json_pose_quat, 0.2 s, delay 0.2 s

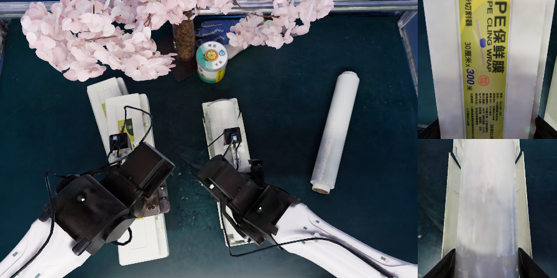R 304 -54 67, 57 7 -82, 13 -99 0, 66. L 238 142 145, 24 4 -97, 15 -99 -1, 86. Camera 151 3 769, 30 -1 -95, -3 -100 0
{"right": {"position": [0.304, -0.054, 0.067], "rotation": [0.019, -0.951, -0.062, -0.304], "gripper": 0.066}, "left": {"position": [0.238, 0.142, 0.145], "rotation": [0.012, -0.990, -0.075, -0.122], "gripper": 0.086}}

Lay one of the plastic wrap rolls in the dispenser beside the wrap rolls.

{"right": {"position": [0.301, -0.056, 0.057], "rotation": [0.015, -0.954, -0.066, -0.291], "gripper": 0.025}, "left": {"gripper": 0.046}}
